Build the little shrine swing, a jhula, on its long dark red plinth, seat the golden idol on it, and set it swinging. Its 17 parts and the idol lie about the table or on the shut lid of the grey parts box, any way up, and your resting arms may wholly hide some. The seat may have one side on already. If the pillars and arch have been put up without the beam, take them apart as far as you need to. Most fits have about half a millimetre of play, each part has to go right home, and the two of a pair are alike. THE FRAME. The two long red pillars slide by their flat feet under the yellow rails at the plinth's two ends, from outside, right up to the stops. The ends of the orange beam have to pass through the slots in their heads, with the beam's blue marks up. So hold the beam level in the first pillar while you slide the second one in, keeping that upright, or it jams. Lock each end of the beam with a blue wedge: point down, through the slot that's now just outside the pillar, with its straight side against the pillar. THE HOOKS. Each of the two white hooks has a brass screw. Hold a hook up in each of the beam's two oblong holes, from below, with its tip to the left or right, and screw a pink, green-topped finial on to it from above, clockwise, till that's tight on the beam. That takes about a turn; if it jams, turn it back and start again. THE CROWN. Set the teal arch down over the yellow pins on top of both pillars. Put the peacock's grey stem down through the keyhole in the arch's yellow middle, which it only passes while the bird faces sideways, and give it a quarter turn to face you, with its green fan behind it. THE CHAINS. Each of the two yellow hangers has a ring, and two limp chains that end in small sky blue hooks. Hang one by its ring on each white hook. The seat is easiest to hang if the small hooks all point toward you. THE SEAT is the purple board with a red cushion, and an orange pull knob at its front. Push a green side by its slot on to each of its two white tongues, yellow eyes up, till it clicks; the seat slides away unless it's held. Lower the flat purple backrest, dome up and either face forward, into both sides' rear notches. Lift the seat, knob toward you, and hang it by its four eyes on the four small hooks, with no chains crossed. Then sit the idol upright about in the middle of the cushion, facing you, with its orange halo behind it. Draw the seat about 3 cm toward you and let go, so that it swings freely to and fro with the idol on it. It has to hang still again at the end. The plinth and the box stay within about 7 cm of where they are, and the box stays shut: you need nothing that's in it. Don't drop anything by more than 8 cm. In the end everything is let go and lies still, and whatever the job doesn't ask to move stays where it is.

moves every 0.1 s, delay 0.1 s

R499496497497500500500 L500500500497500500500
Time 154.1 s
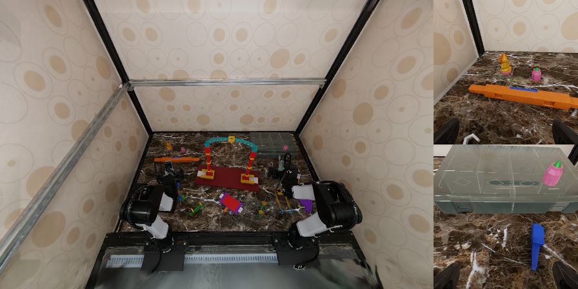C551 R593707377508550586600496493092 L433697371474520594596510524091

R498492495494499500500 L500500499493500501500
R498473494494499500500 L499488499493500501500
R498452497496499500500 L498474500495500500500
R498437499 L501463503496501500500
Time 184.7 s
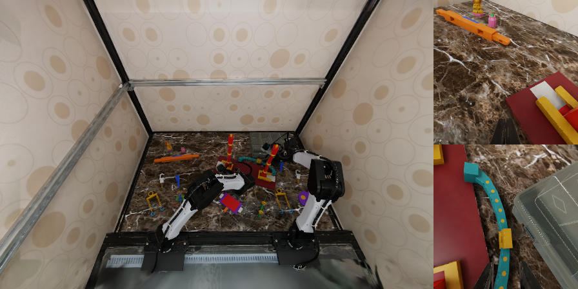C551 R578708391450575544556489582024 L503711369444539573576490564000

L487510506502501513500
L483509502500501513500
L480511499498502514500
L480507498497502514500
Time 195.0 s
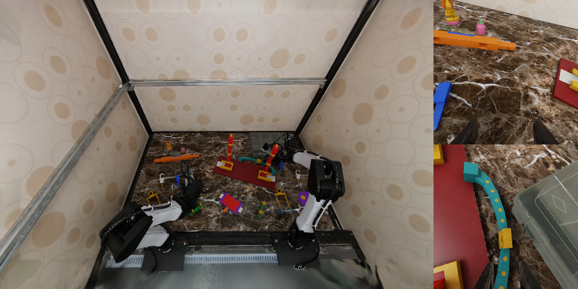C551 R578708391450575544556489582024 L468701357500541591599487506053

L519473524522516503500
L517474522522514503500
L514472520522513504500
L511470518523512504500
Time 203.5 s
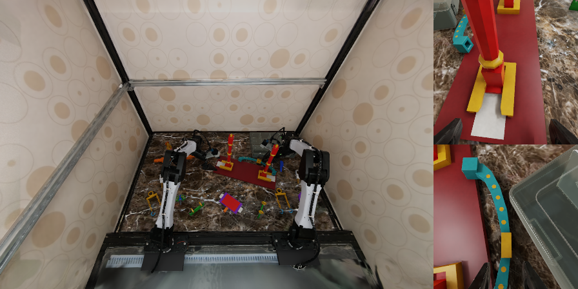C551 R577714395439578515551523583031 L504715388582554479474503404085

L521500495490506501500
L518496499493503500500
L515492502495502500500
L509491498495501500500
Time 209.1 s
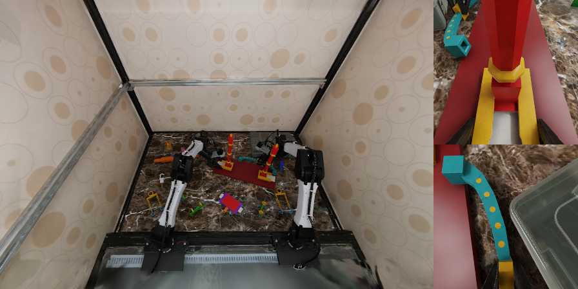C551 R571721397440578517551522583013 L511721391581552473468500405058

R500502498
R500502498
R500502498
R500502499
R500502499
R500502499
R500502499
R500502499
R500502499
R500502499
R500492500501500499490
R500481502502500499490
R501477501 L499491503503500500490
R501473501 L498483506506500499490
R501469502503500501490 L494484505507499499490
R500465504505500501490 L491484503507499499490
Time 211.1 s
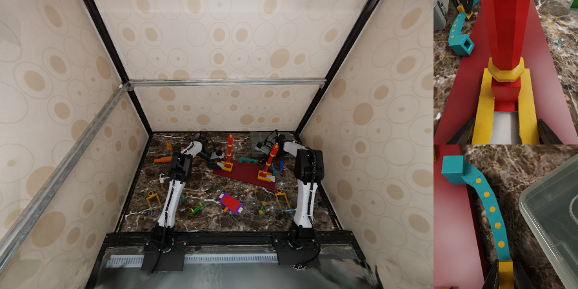C551 R571721394442580511552527581013 L510720388583550476472501404058

R500474511509499502490 L473486497507499500490
R499483509508499503490 L470487497507498501490
R498482509508499503490 L467487496507498502490
R498481510508499503490 L466488496507498503490
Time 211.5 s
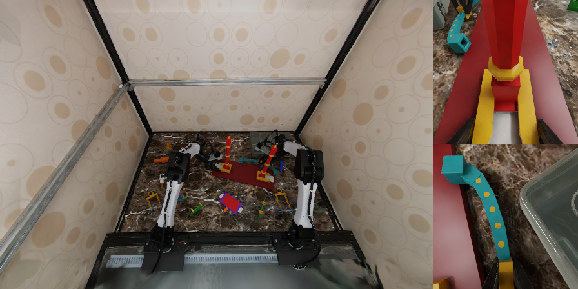C551 R572721394442581511553527581013 L507720385584549477474501404058

R498481510508499503490 L465488497507498503490
R498481510508499503490 L464488497507498503490
R498481510508499503490 L464489497507498504490
R498481510508499503490 L463489496507497504490
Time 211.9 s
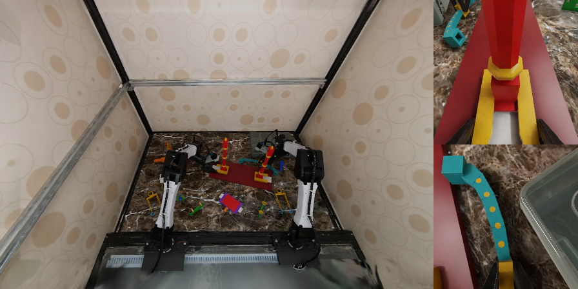C551 R572721394442581511553526581013 L502720382585548479476501403058

R498482509508499503490 L463489496507497504490
R498482508507499503490 L463490496506497504490
R498483506506499503490 L463490497506497504490
R497484504505499503490 L464490497506497505490
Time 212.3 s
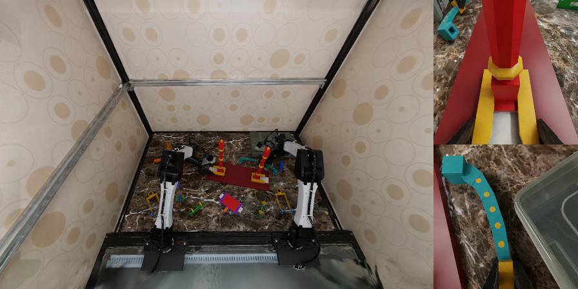C551 R572720396442580514552524582013 L497720380586548481478501402058

R497487502503499503490 L463490497506497505490
R498493500 L462490496506497505490
R499499499 L462491496506497505490
R499502499 L462491495506497505490
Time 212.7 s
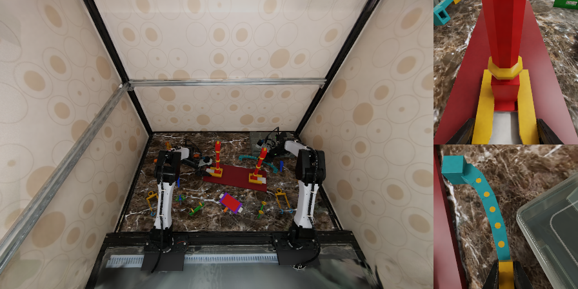C551 R571716397440578516551522583013 L492720377587547483480501402058

R499502499 L462491495506497505490
R500503499 L462492495506497506490
R501503499 L463492496506497506490
R501503499 L465492497505497506490
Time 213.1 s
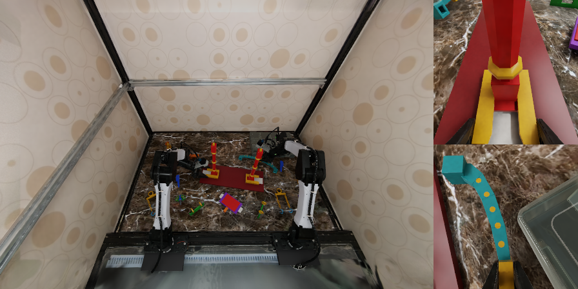C551 R571716397440578516551522583013 L487720374587547486483501401058

R500502500 L469492498505497506490
R500502500 L472492499505498506490
R500502500 L474492499504498506490
R501502501 L476492501504498506490
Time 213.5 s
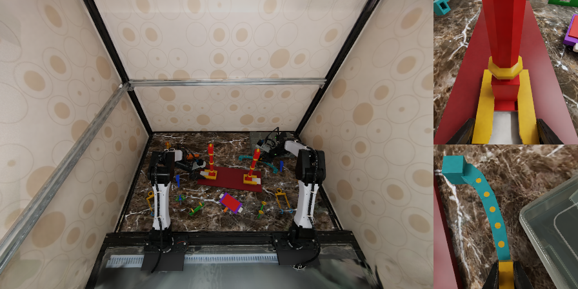C551 R571716396440578515551523583013 L484720373587547487485501401058

R500502501 L477492501504499506490
R500502501 L478494501503499505490
R500502501 L479497500502499505490
R501502501 L480500499501499506490
R500502500 L480501498500499506490
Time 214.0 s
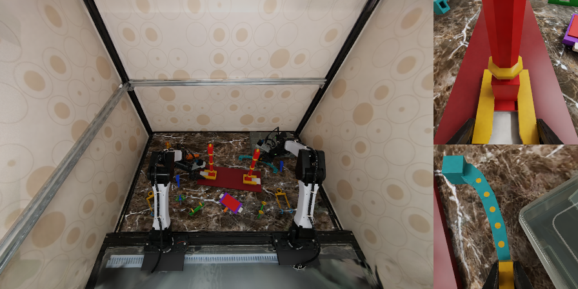C551 R571716397440578516551522583013 L484720373587547487485501401058

R500503500 L480501498500499506490
R500503499 L480501498500499506490
R501503499 L480501498500499505490
R500503499 L480501498500499506490
R500503499 L480501498500499506490
R500503499 L480501498500499505490
R501503500 L480501498500499505490
R500502500 L480501498500499506490
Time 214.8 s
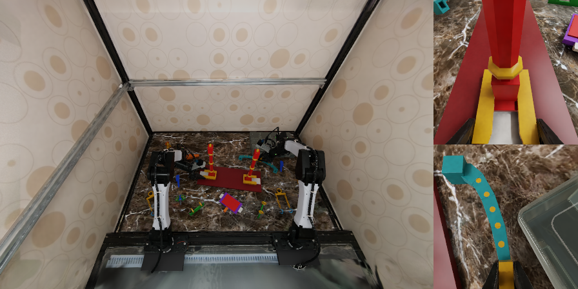C551 R571716397440578516551522583013 L484720373587547487485501401058

L480501498500499506490
L480501498500499505490
L480501498500499506490
L480501498500499506490
R500501503505501499490 L483501500501499505490
R500502506510501497490 L486502501501499505490
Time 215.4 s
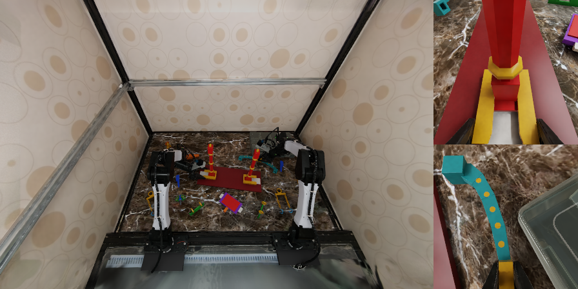C551 R571717397440578516551522583013 L484720373587547487485501401058

R501503505514501496490 L489502501501499506490
R502496505518502494490 L492502502501499505490
R502486508522502493490 L495502503501499505490
R502487507522503492490 L498502503501500505490
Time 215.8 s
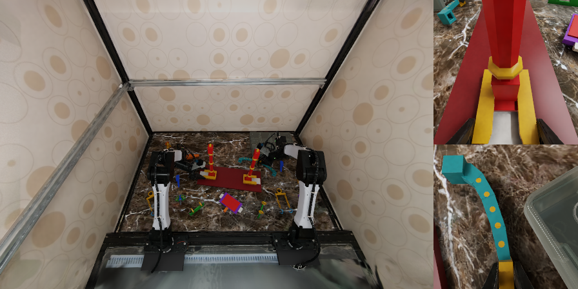C551 R571722395442577525551512585013 L484720373587547487485501401058

R502489506520503492490 L499502502501500505490
R502491504519503492490 L499502502500500505490
R502492504515502494490 L498502503500499505524
R502494504511502495490 L497502503500499505524
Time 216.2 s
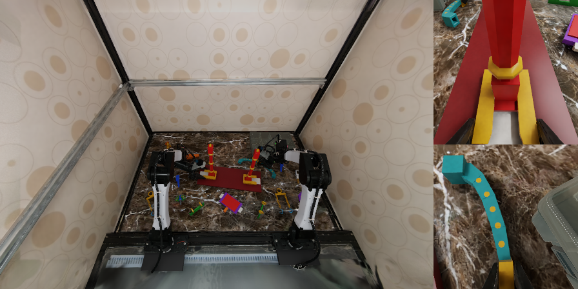C551 R570722394445576535552499585013 L484720373587547487485501401064

R502495505507502496490 L496501502501499505517
R502497504506501496490 L495501501501500505500
R502499504505501497490 L493496502501500505500
R502501503505501497490 L492491503501500505500
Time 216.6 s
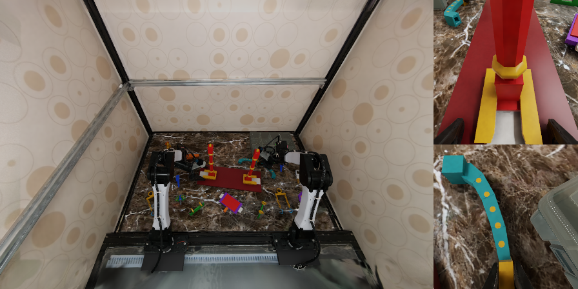C551 R571722394446576536553497585013 L484721373587548488486501401081

R503500503505501497490 L490485501501501505500
R502500503505501497490 L488479500500501505500
R502500502503501497514 L482470502502501505500
R502500501502501497514 L477464503503501505500
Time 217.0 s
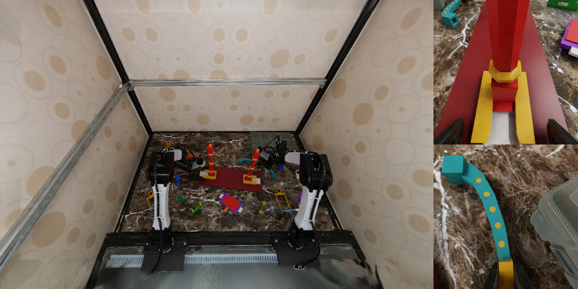C551 R571722394446576536553497585013 L483717372587548486485497401081

R502500501502501497512 L478470503503501504500
R502500500502501497500 L481479501503501504500
R503498499502500498500 L487490500503501504500
R503496497502499499500 L491495500503501505500
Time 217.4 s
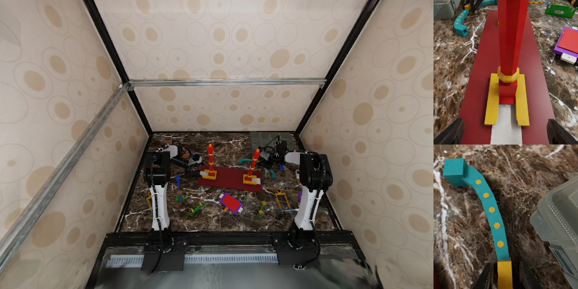C551 R571722394446576537553497585025 L479711374587548487486498401081

R506491493 L492495502504501505500
R509486489501499499500 L492495502504501505500
R511480487 L492495502504501504500
R514474490 L492495502503501504500
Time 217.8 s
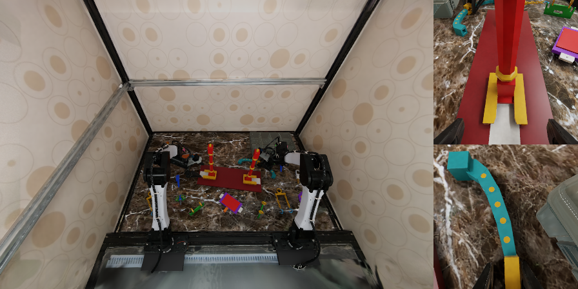C551 R572722392446577534552498585025 L479711374587548487486498401081

R513473491 L493495502503501504500
R510477491502499499500 L493495503503501504500
R507481490 L495495503503501503500
R504484491 L497498502
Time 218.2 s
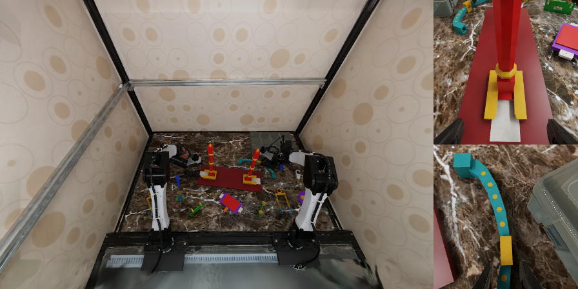C551 R575717390447577535552497585025 L477709374585551488485501401081

R505484494 L499500500
R506482497503500500500
R506480498504500500500
R506479500505500500500
